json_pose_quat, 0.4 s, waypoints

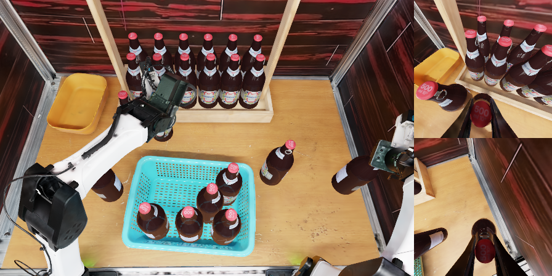R 289 -489 241, 53 -22 -82, -37 -93 2, 29. L 486 117 223, 78 28 -56, 35 -94 2, 29. Camera -7 -12 867, 48 -4 -88, -1 -100 3
{"right": {"position": [0.289, -0.489, 0.241], "rotation": [0.064, 0.937, -0.175, 0.295], "gripper": 0.029}, "left": {"position": [0.486, 0.117, 0.223], "rotation": [0.074, -0.868, -0.159, -0.464], "gripper": 0.029}}

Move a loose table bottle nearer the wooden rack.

{"right": {"position": [0.287, -0.484, 0.253], "rotation": [0.062, 0.934, -0.195, 0.294], "gripper": 0.000}, "left": {"position": [0.485, 0.117, 0.218], "rotation": [0.080, -0.873, -0.156, -0.455], "gripper": 0.000}}
